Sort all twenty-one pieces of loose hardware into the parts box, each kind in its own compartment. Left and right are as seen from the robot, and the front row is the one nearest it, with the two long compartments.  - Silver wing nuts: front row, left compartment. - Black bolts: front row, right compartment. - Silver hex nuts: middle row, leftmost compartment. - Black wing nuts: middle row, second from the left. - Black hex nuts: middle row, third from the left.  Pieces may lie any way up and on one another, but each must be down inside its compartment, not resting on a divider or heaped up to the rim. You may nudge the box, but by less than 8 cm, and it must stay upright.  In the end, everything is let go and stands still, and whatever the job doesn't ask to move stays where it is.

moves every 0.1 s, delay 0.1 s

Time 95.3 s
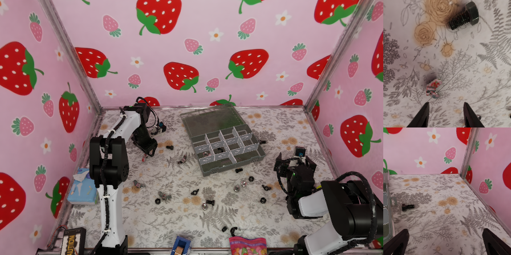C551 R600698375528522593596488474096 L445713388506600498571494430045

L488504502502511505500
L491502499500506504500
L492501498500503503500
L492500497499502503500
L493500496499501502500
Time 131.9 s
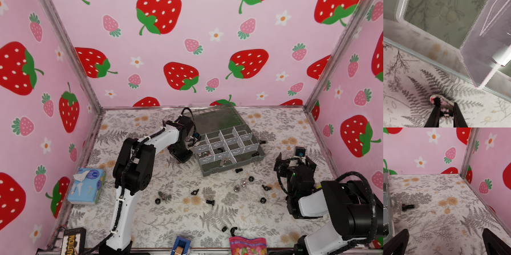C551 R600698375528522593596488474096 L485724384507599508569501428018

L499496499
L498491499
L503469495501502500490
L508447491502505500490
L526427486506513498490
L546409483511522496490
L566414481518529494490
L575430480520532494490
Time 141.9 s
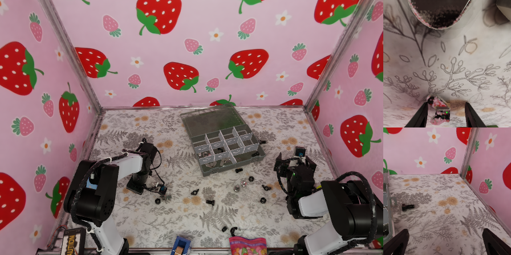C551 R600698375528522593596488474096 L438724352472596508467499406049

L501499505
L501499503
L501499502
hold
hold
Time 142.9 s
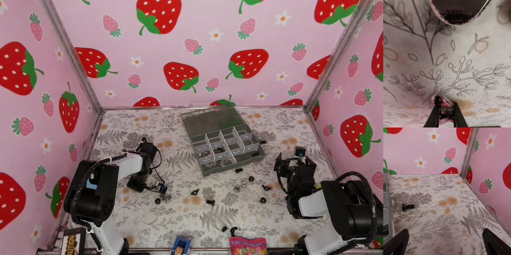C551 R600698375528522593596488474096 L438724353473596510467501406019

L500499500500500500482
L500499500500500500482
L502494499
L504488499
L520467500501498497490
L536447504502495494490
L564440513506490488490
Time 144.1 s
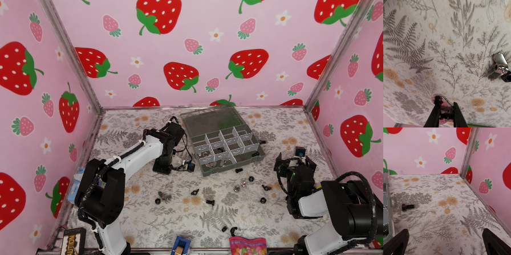C551 R600698375528522593596488474096 L468703363490598518478516404018

L598497523498476472490
L603493526499477470490
L607490529499477468490
L608490529499478467490
L595498526498481471490
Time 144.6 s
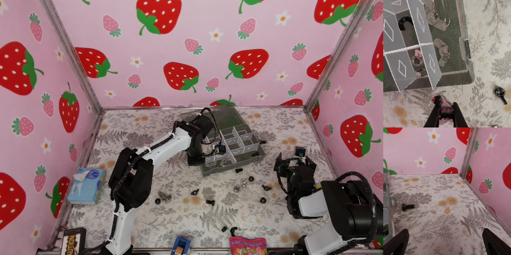C551 R600698375528522593596488474096 L507704373517597517510516402018

L583505525498484475490
L560519520498488483490
L545527516499492488490
L524526509499494494490
L513519505499496497490
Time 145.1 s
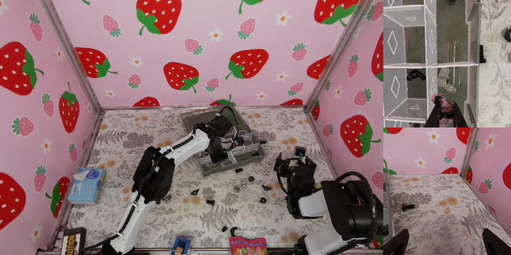C551 R600698375528522593596488474096 L528712380530594518528509404018

L511506505501497496490
L511501505502498496490
L511501505502499496490
L510501504502499496490
L510501504502499496490
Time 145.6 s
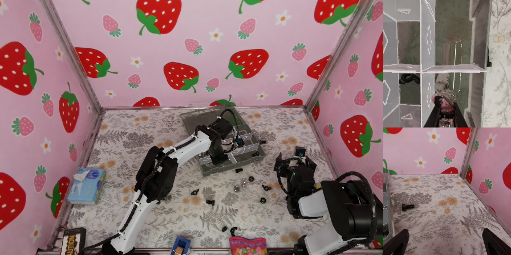C551 R600698375528522593596488474096 L528715380530594517530508405018

L510501504501499497490
L509501502
L507501501
L507498501
L506495501
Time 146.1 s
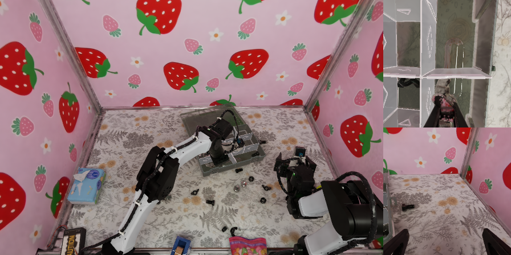C551 R600698375528522593596488474096 L529717380530594518532508406018

L505494501
L503496501
L501498500
hold
L498502498
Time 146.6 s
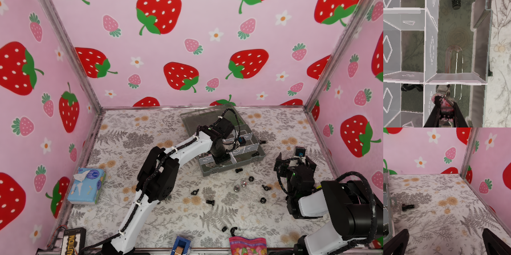C551 R600698375528522593596488474096 L531715381533593519532508406018

L498502498
L498502498
L498502499
L498502499
L498502498
L498502499
L498502499
L498502499500501500514
L498502499500501500506
L499502499
hold
L499499501
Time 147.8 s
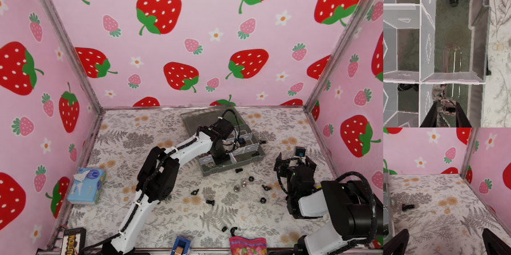C551 R600698375528522593596488474096 L531716380533593518531507405024

L499499502
L500498502
L499491502
L497487501
L491470497
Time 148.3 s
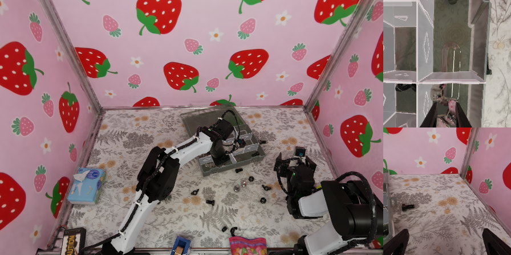C551 R600698375528522593596488474096 L531717380532593518531507405024

L486453493
L477445486501501502500
L470441482501503504500
L453459472499508511500
L438479464498513519500
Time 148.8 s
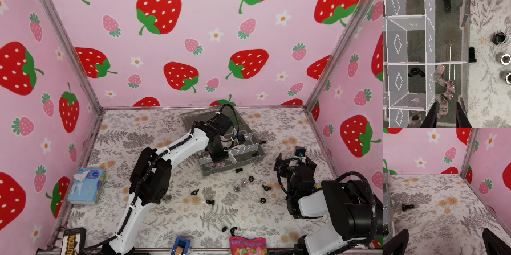C551 R600698375528522593596488474096 L527703376532593518528509404024

L425495455495517525500
L420499452495520528500
L417499451495522528508
L416498451494524528508
L415507451493524527509
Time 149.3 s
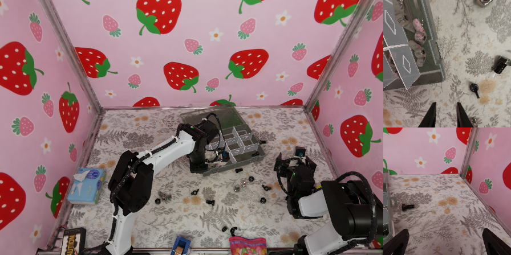C551 R600698375528522593596488474096 L502703359509599506504506400029

L414517452491524526505
L423524459491521523500
L435525468492518519500
L459516484496512512500
L476507494500508507500
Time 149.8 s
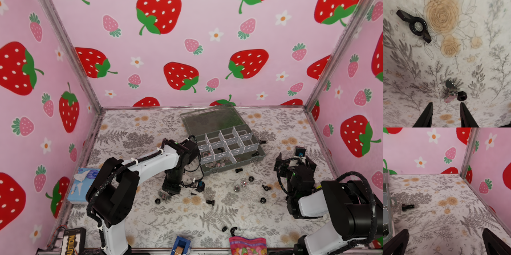C551 R600698375528522593596488474096 L475712341483598495478491403036

L489499501502504504500
L491495500502502503500
L491494499500501503500
L491494497500500504500
L491495496499500504500
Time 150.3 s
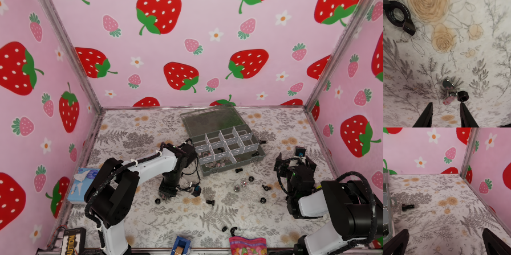C551 R600698375528522593596488474096 L473714342481598497474492404036

L490495496499500504500
L491495496499500503500
L493495495
L494497495
L496500496
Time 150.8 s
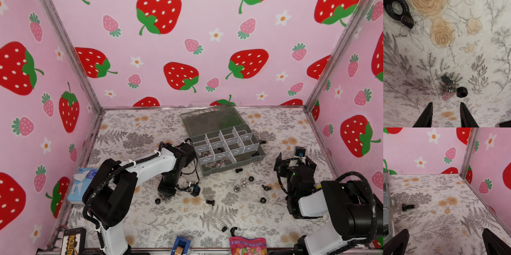C551 R600698375528522593596488474096 L471713342480598498473492404036

L498501497
hold
hold
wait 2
L498505501499503500500
L497510502498507500500
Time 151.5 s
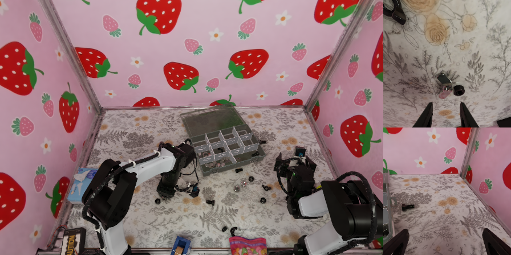C551 R600698375528522593596488474096 L470713341479598496474491404036

L494522502498508500500
L494534504499508499500
L496533504500506499500
L500526507501504499500
L505515509502503498500
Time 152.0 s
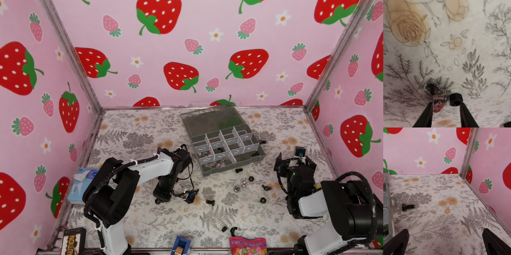C551 R600698375528522593596488474096 L466720339477597493467486407036

L505510509502502498500
L503508506
L502508504
L502507503
L502507502
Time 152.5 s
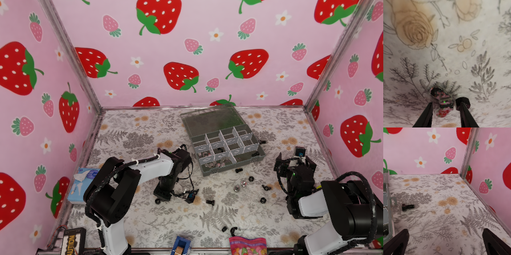C551 R600698375528522593596488474096 L467722340478598496465489407036

L502506502
L501504501
L501502501
hold
hold
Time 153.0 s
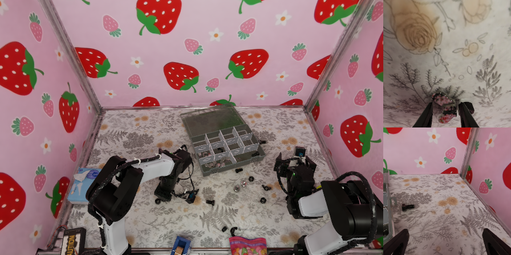C551 R600698375528522593596488474096 L467723341478598496464489407036

hold
hold
L500500499500500500464
L500500499500500500464
L500500499500500500484
L500500500500500500484
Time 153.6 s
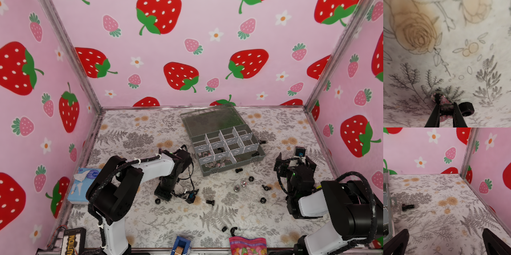C551 R600698375528522593596488474096 L467723341478598496464488407017

L500500500500500500484
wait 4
L501495500
L502491500
L513472506501497498490
L522454511502494497490
L543443526505486491490
L558442532505479487490
L566460534503473483490
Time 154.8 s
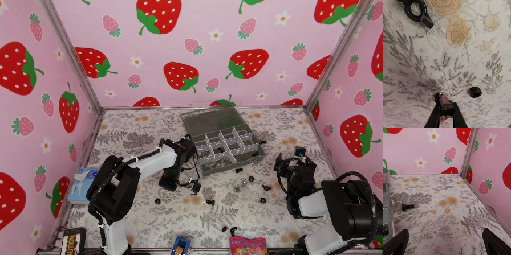C551 R600698375528522593596488474096 L473714347482598500468494405017

L568479534500469481490
L571490534498467478490
L578491538498467474490
L577487539499469474490
L574485538500472474490
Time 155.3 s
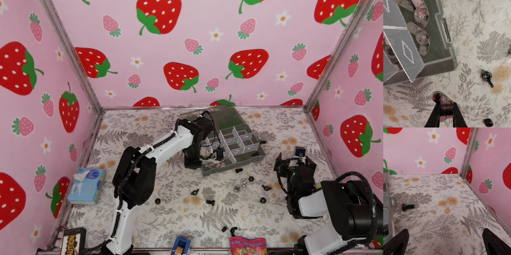C551 R600698375528522593596488474096 L501706368506600504505504400017

L556495527500479480490
L542506518500485485490
L529519507499491491490
L524526503499495493490
L516521501500497496490
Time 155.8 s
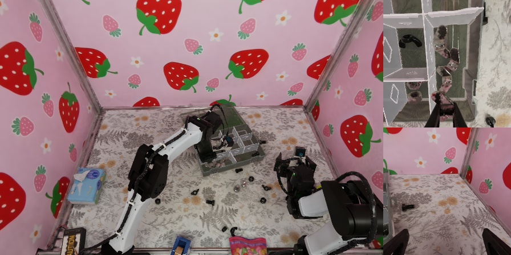C551 R600698375528522593596488474096 L514710376520598506527500404017

L508514499499497498490
L508502502501498498490
L509496503502498497490
L509495504502499497490
L509495504502499497490
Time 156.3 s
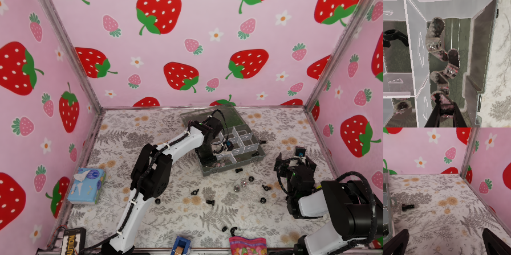C551 R600698375528522593596488474096 L515716375518598503529498404017

L509495503502499497490
L509495504502499497490
L509495503502499497490
L508495503502500497490
L507495502502500497490
L505496502
L503496502
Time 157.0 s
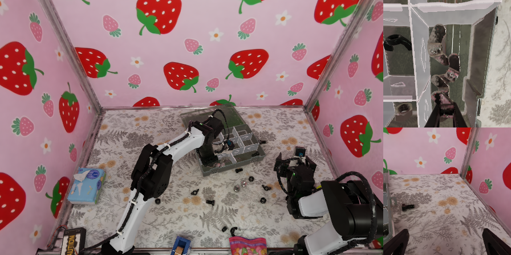C551 R600698375528522593596488474096 L516716376520598505530499405017

L502496501
L501497500
L501497500
L500498500
L500498500
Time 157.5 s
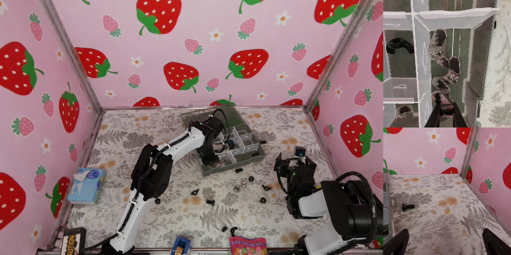C551 R600698375528522593596488474096 L517716376521598505530499405017

L500498500
L500498500
L500498500
L500498500
L500498500
L500498500
hold
hold
L500498500500500500514
L500498500500500500506
L499498500500500500505
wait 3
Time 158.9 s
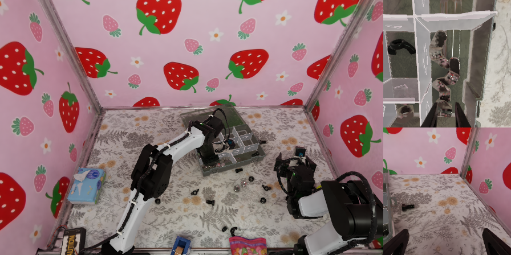C551 R600698375528522593596488474096 L517715376521598506530499405023

hold
R497500499498500500487 L498495499
R494500498496499500487 L497490499
R479501493488497501479 L493470498
R464501489480494502486 L489451498
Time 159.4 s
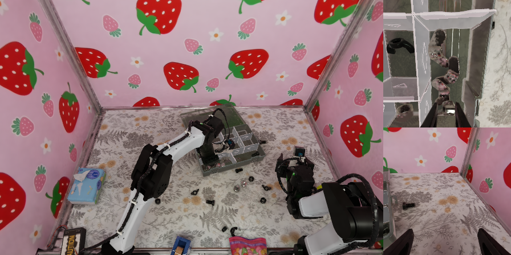C551 R599698374527524593596487475080 L517715376521598505530499405023

R447504483470491503479 L479443498499497500500
R442514477460490503486 L470443497498493501500
R439535471451488502489 L446464498494482504500
R440550466447487500500 L428484501490471506500
R440560467448485500500 L412500502488461508521
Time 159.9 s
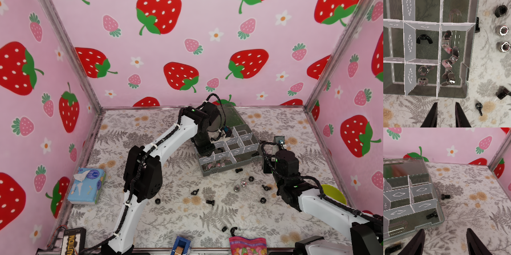C551 R576690374510544589599489495055 L512696376523597508534500406023

R440564469451483502500 L407507503487456509521
R451558476460486504500 L406508504489454510536
R459547482468488505500 L408505505491453510525
R475530487480493504500 L408506504492453510537
R485517491488495503500 L408508503493453511524
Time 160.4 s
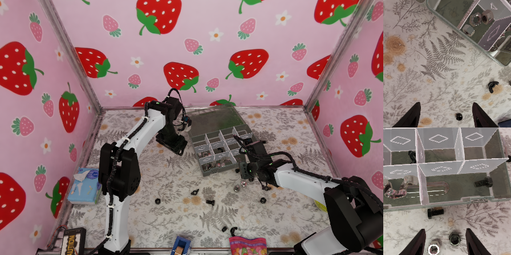C551 R552710368492584554598495521053 L475695379512599504581492442073

R493508491493498502500 L419517500493458510517
R495504493495499501500 L430525498494464510505
R497504494495499500500 L455524496496476508500
R498504494496499500500 L473520498498486506500
R498504495496499500500 L488512500500493505500
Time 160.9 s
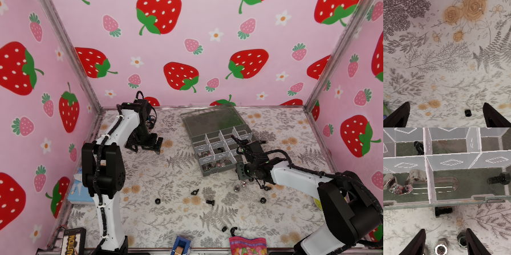C551 R550713367490586550597498523053 L448700380503600500599497486095

R498504495496499499500 L491507500500496504500
R499503496496499499500 L492506499499497504500
R499502497 L492505497499498503500
R500501498 L492506497498499503500
L492506497498499503500
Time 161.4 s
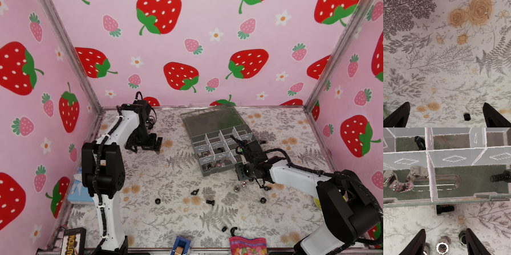C551 R550713366490588547597499524053 L448701381503600501599497489095

L493505497498499503500
L495505496498500503500
L497504497
L498503498
hold
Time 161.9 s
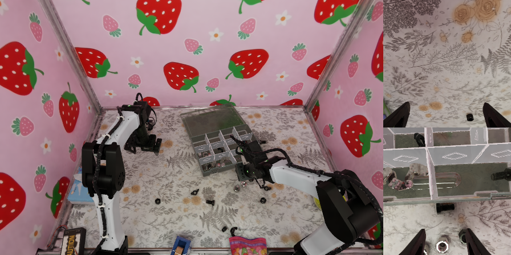C551 R550714366490588546597499524053 L446702380500600500599500489095

hold
hold
R498505505501499499500
R497510509501497498500
R495522516502496498495
R494529522503496499495
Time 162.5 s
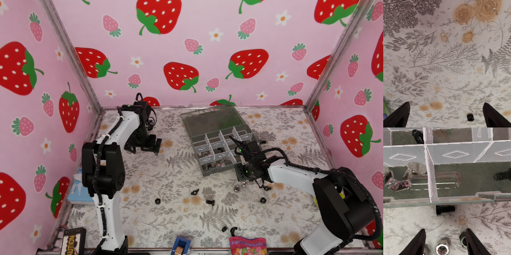C551 R549716366491589544597498525052 L446702380499600500599501489095

R495523521504497500500
R495512518504497501500
R496498515505498502500
R499498510504499501500
R501499506
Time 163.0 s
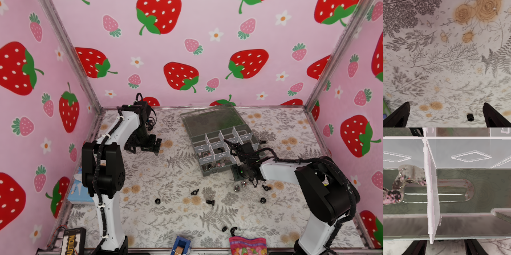C551 R547724371490589545596497528049 L446702380499600500599501489095

R502499504
R503500504
R503500503
R503500503
R502501501
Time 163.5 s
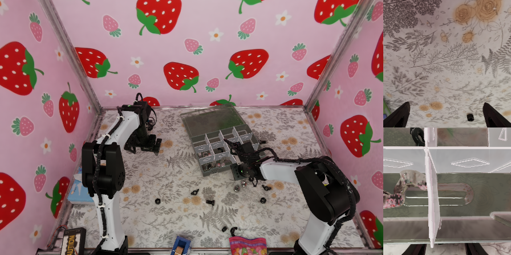C551 R547724372489588546596497529049 L446702380499600500599501489095

R502501500
R501502499
R501502498
R501502498
R501502498
R501502498
R501502498
R501501498
R501502498
R501502498
R501501498
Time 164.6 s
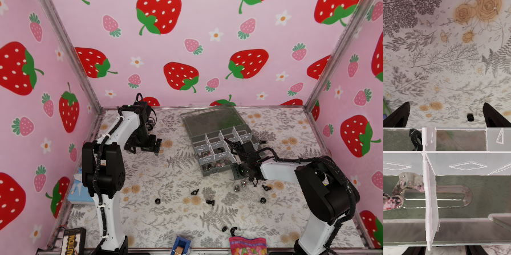C551 R547724372489588547596497529049 L446703380499600500599501489095

hold
hold
hold
R500500500500500500460
R500500500500500500460
R500500500500500500469
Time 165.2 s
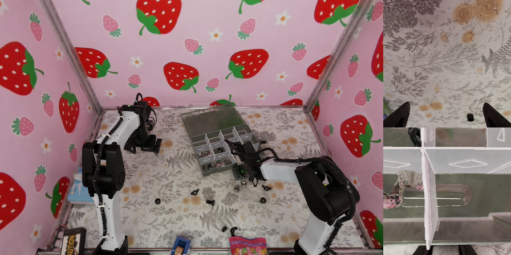C551 R547724372489588546596497529032 L446703380499600500599501489095

R500500500500500500469
R500500500500500500469
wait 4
R501495497
R501490495
R504471486
R507452478498500500490
R509439491491500499490
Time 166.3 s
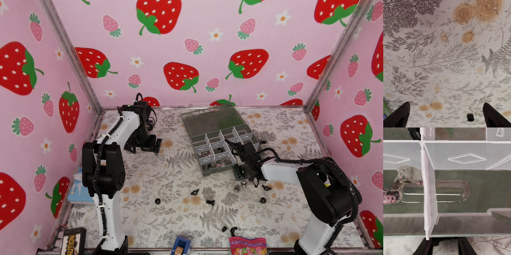C551 R548722370490589545596496529032 L446703380499600500599501489095

R511438506484500497490
R513456525471500494490
R519478527459499491490
R516504517461497492490
R511513505470496494490
